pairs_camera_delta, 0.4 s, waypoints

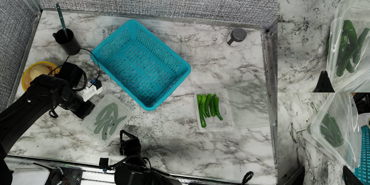R -62 184 696, -44 -53 73, 7 -83 -56, 64. L -196 76 713, 27 39 88, 77 45 -45, 0. Camera 756, 0 -29 -96

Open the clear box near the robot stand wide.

R: position x=+3 y=+3 z=+4 rotation rx=-0.7 ry=+1.3 rz=-0.5 grip=+1 | L: position x=+16 y=+12 z=-4 rotation rx=-0.2 ry=+1.1 rz=+3.8
